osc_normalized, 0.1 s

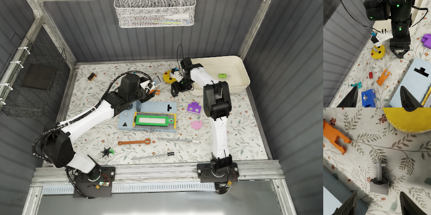R 458 -131 46, 12 39 -91, 46 -84 -29, 62. L 362 8 237, 70 -52 -49, -71 -47 -52, 56. Camera -182 -48 959, 50 1 -86, -3 -100 -3

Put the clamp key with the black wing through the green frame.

[0.000, 0.000, 0.000, 0.000, 0.000, 0.000, -0.36, 0.000, 0.000, 0.000, 0.000, 0.000, 0.000, -0.21]
